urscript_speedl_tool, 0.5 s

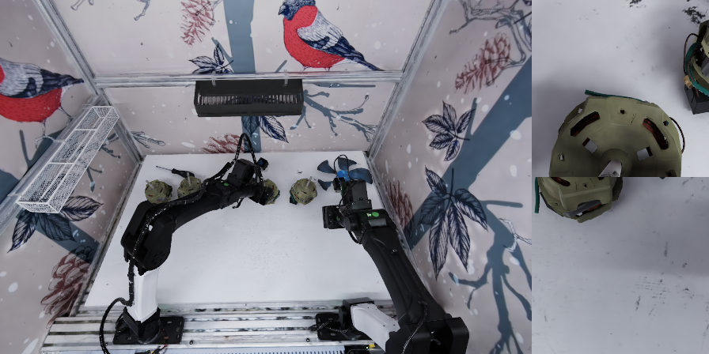R 216 694 414, -6 82 57, 100 0 10, 64. L -25 746 567, 44 69 57, 80 -1 -60, 91. Camera 880, -1 77 64, 100 1 0

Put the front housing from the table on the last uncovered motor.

speedl(in_tool([0.000, 0.000, 0.000, 0.00, 0.00, 0.00]), a=5) # right
rq_move(78) # right
speedl(in_tool([-0.029, 0.002, -0.143, 0.00, 0.01, 0.00]), a=5) # left
rq_move(0) # left
